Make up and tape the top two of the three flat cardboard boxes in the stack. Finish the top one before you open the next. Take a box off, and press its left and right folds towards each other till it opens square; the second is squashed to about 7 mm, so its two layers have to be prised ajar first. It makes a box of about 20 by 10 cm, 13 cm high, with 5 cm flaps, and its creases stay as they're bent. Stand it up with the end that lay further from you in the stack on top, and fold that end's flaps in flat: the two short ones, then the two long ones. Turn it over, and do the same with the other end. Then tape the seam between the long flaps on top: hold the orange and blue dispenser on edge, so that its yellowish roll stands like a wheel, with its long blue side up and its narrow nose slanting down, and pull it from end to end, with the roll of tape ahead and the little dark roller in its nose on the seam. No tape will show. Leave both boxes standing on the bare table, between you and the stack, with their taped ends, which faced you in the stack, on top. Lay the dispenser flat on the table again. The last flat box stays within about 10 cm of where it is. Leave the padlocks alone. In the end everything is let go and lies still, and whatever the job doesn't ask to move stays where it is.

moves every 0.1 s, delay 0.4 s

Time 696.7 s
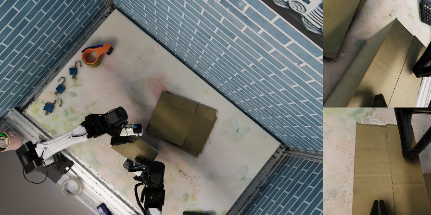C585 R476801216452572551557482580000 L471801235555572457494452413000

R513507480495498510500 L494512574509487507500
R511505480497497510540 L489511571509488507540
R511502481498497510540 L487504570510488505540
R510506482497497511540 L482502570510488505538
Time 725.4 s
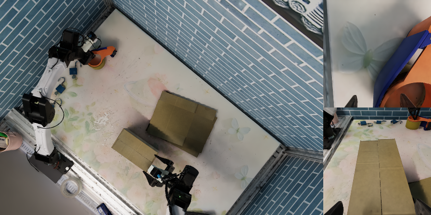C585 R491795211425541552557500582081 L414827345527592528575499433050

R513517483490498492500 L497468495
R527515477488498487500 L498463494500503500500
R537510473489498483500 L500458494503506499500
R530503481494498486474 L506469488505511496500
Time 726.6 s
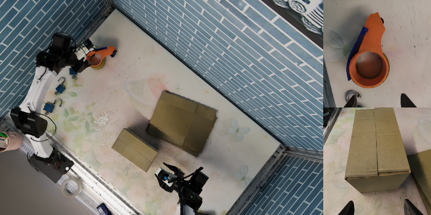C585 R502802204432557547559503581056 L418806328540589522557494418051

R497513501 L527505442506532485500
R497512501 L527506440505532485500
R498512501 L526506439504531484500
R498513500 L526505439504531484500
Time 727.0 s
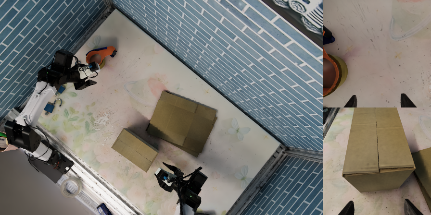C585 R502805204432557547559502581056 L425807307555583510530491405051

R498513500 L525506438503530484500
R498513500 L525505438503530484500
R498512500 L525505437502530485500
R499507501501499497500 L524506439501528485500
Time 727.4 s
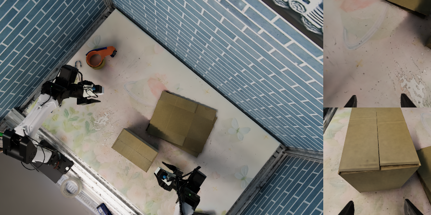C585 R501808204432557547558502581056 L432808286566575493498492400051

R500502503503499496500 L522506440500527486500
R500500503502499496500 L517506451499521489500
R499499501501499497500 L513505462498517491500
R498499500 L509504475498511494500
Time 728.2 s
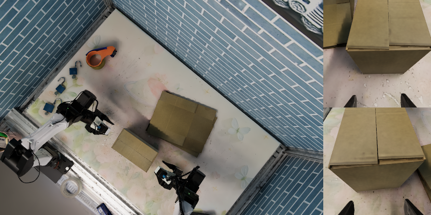C585 R502812205433557548558500581056 L445811248567561459446503416051

R499498498 L501505497496500500500
R500497499 L501504497496500500500
R500497500 L501504497496500500500
R500498500 L501504497496500500500
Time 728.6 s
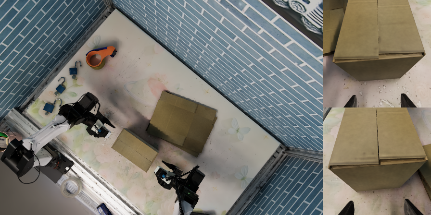C585 R501813205433557548558500582056 L446811246567560456443504418051

L501505497496500500500
L501504498496500501500
L501504499497500501500
L500504500
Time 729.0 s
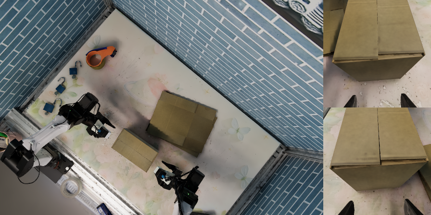C585 R501812205434558548558499582056 L446811245567559456442504418051

L500503500
hold
hold
hold
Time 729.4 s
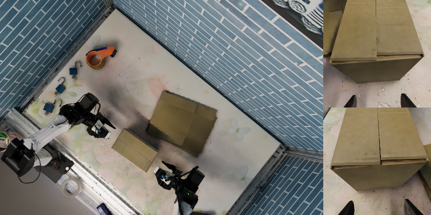C585 R501812205434558548558499582056 L446812245567558454442502418051

R490502511 L514503497500496501500
R480505522500498500500 L528506494501491502500
R480499521502498499500 L525505491501493502500
R487492515504500498500 L516502496503494502500
R498492511503503499500 L509497504504495501500
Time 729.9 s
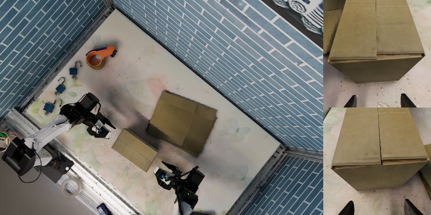C585 R501812205434558547558499582056 L446813244567558454443501418051

R497492510503502499500 L506496501505498501500
R491487502502504501500 L505483494504503499500
R486480495503506502500 L504469489504507497500
R476480477504505503500 L497473476505505497500
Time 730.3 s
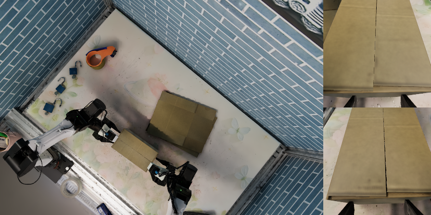C585 R494812209433559545555499583056 L452815239567558453445496417051

R469484464505503503500 L490480465506502496500
R464494452502501505500 L482487451505500497500
R462499448499500506500 L481492447503499497500
R465500450500500505500 L484491450502500495500
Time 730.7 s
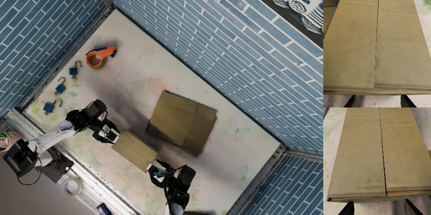C585 R494810206437561548561499580056 L452813238565560452445494417051

R466500451502499505500 L486489452502500493500
R476499470505499504500 L495490467503500491500
R486499488507499503500 L502491482503499491500
R491502498506498503500 L508494494503499491500
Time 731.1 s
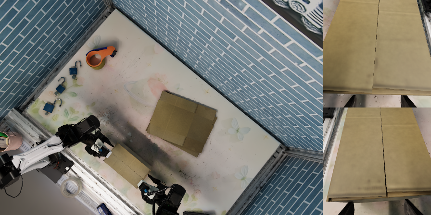C585 R484809188439562549563500578056 L443812221562563452442495419051

R491505498505496503500 L508497496503500491500
R496500495505494504500 L499496498503503491500
R501493493507493505500 L490495501501505493500
R510489487506494505500 L484487510502505492500
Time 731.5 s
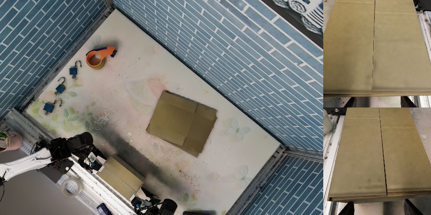C585 R477810176439561551563499577056 L436814208560563450440493420051

R517485484506496504500 L480481518503504492500
R542475509504500505500 L501478549504498496500
R563469533501503507500 L525474577503493499500
R572468553493514515500 L549482585503476503500
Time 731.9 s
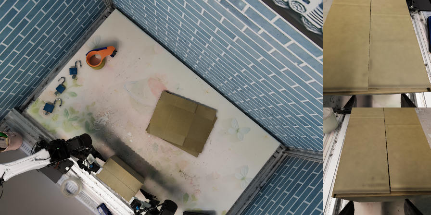C585 R477812173437560549561499579056 L434814207560560447438494422051

R570471558488523522500 L558495576503462507500
R564474557485529527500 L556500556504454508500
R567478560483533532500 L562501557504447510500
R571488558481534535468 L562505560503443512460
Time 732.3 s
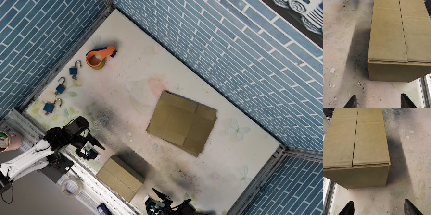C585 R494806178437559551566504575056 L437809225565559453445494417051

R572494556480534537468 L562504562504441512460
R572500553481533538483 L556505561505440513467
R572504550482532539500 L551507559505441515487
R570510545483530539500 L547506556506443515500
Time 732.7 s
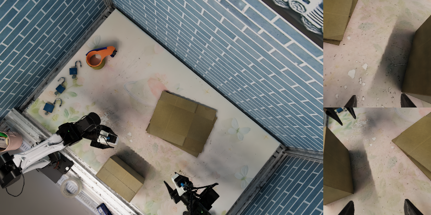C585 R516799198440554559579529553048 L452813236568569474478485404042

R569514541485529539500 L543506554507445515500
R562518533487525536500 L536505549507450515500
R556519527489522533500 L530504544507454514500
R548518521491519529500 L523503539507460513500
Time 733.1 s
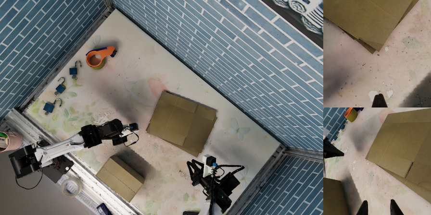C585 R539800215444549567576563517024 L470820246557582503527484405000

R541518517493516526500 L517502535508465513500
R534516513495513521500 L512500530508470512500
R530515511497511518500 L509499527508475511500
R525515507498509513500 L503498522507480509500
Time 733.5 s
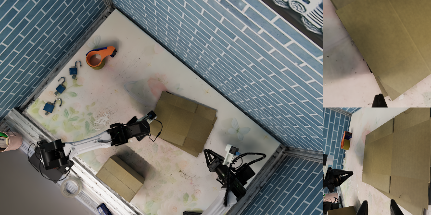C585 R557807226447544573552584487024 L488824256539589523565491425000

R522514506499507509500 L501497520507484507500
R518513504500505507500 L498497517506488506500
R515512504501504505500 L499496515506490505500
R511512501501503504500 L498489514507492504500
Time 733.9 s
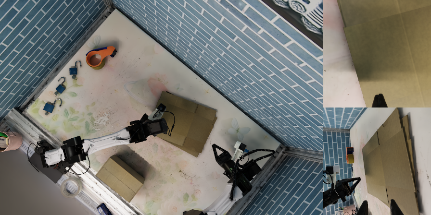C585 R566813230449541576532591473024 L498826262525592531582497443000

R510512500501503504500 L498482514508494502500
R509512500502502503500 L499479514509496500500
R509514500502502503500 L501479514510497499500
R509513499502501502500 L500484514509497499500
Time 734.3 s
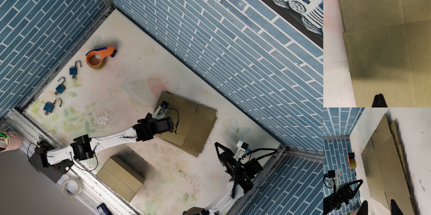C585 R569816232450541576524591467024 L501827264520593531587498451000

R508510499503501501500 L499486514509497500500
R508507499504501500500 L497489514509497501500
R508505499504501500500 L497489514509497501500
R508505499504501500500 L497491514509497501500
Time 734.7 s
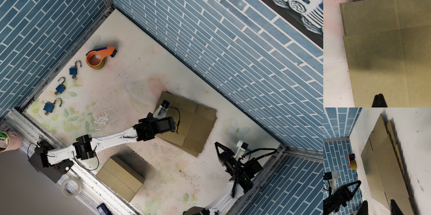C585 R569817232450541576521591465024 L502824264521593532588497453000

R508505499504500500500 L497491514509497501500
R506505499503500500500 L497491512508497501500
R504505499 L498493510507497501500
R502501500 L498495507505498501500
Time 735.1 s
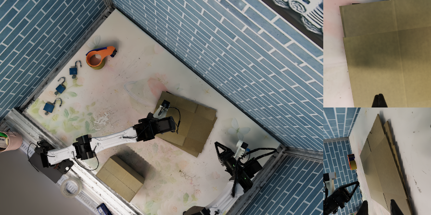C585 R569819232450540576521591465024 L503823264521592532588496453000

R501497502 L498500504503499501500
R500498502 L498503501
L498504500
L499504499
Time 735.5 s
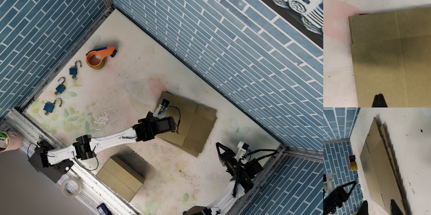C585 R571820231450539577519592466024 L503820267521590538589499454000

L499504499
L499504499
L499504499
L500502499
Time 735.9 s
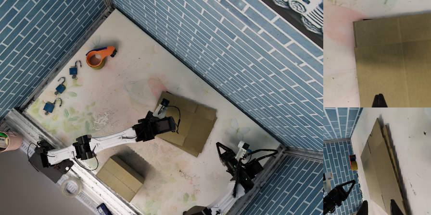C585 R571820232450538578520592468024 L502820268520589540589501455000

L503498500
L503497500
L503496500
L503497500
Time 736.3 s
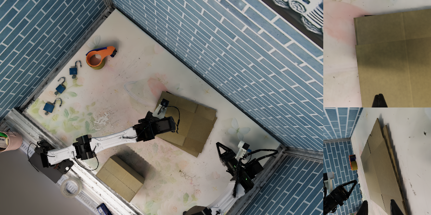C585 R571820232450538578520592468024 L501822267518590540589502455000

L502497500
L502497500
L502497500
L502497500
R492515505501498502500 L500522498494503502500
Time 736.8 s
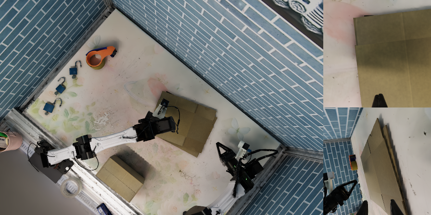C585 R571820232450538578520592468024 L502822268518590540589502455000

R483530511503496504500 L498548497488507506500
R480536512503496505500 L495556498488507508500
R476537512503495506500 L489558499489506510500
R482522511503496504500 L491534504493503506500
R491507508504498502500 L499508506497501501500
R496499505503499501500 L500501506
R497499502 L499502506
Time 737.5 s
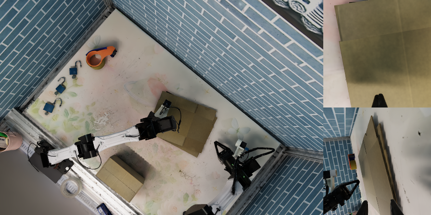C585 R569827233448536577520593470024 L503831265518593532587501450000

R496500501 L494505505
R496500501501500503500 L492508504498500503500
R496500501 L492508504498500503500
R496501500 L492508505499499503500
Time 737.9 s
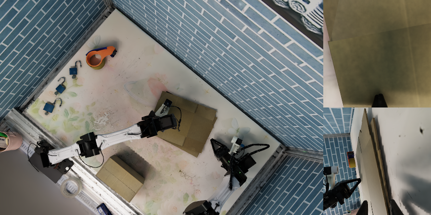C585 R566830236446533577520594473024 L504833266518594530586499449000

R497500500 L492507505499499503500
R498498500 L492507504499499503500
R498499500 L493507502499500503500
R498499500 L495506499
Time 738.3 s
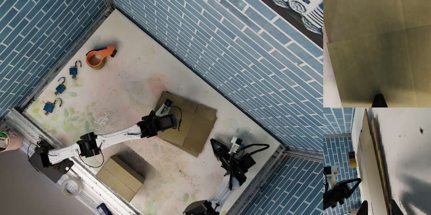C585 R566831236446532578519595474024 L504833266519594529586499449000

R499498501 L497503498
L498502498
L498502498
L499501498
